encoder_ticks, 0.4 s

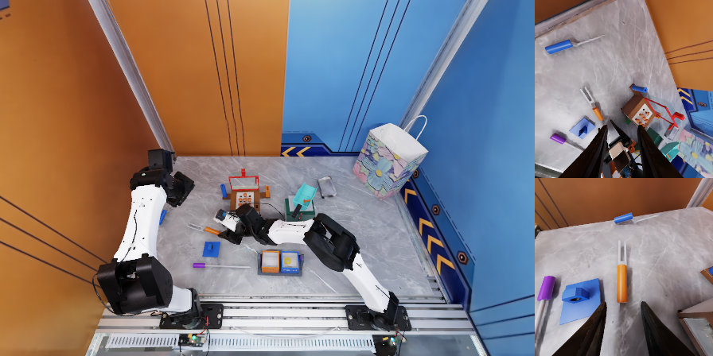R joints 58 136 90 13 -15 -9, 298 238 46, 22 81 -54, 97 -26 0, 43. L joints 10 83 82 -59 8 -47, 351 346 238, 51 -4 -86, 71 -55 45, 38. Camera -124 54 879, 64 1 -76, 1 -100 0
2703,3595,3067,2190,1875,1941,43,2166,2997,2982,1376,2140,1511,38

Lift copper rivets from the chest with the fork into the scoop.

2717,3675,3178,2161,1885,1949,44,2166,2997,2982,1374,2140,1511,38
